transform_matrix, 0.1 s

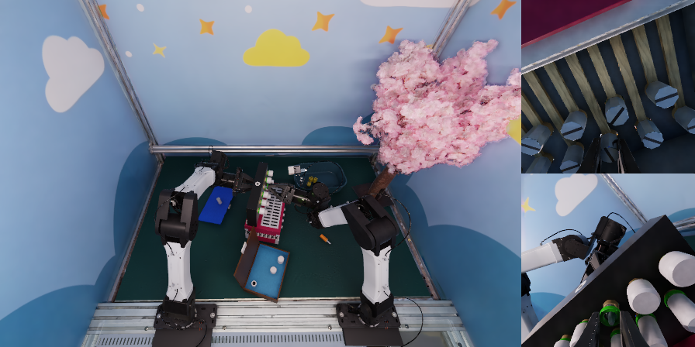R 397 16 199, 30 95 13, 70 -13 -70, 20. L 406 67 199, -11 -98 -15, 93 -16 35, 17. Camera -131 65 903, 65 -1 -76, -1 -100 1
right matrix: 0.645 0.704 0.297 0.397 -0.298 -0.126 0.946 0.016 0.704 -0.699 0.128 0.199; gripper: 0.020
left matrix: 0.362 0.926 -0.110 0.406 0.098 -0.156 -0.983 0.067 -0.927 0.345 -0.147 0.199; gripper: 0.017

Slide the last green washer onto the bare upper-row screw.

right matrix: 0.859 0.435 0.271 0.396 -0.296 -0.010 0.955 0.021 0.419 -0.900 0.120 0.196; gripper: 0.014
left gripper: 0.010
